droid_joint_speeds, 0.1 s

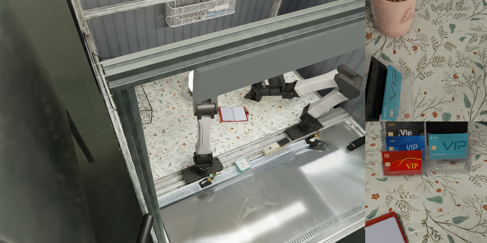R joints 37 70 23 20 -4 -2, 265 -92 90, 67 60 -44, 66 -75 0, 0. L joints -19 105 92 -38 24 10, 410 102 172, 41 -56 -72, -65 -73 20, 30. Camera -483 624 1173, 55 -24 -80, -40 -91 0

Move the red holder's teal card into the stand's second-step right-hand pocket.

[0.00, 0.00, 0.00, 0.00, 0.00, 0.00, 1.00, 0.00, -0.02, 0.00, -0.05, 0.00, 0.00, 0.59]
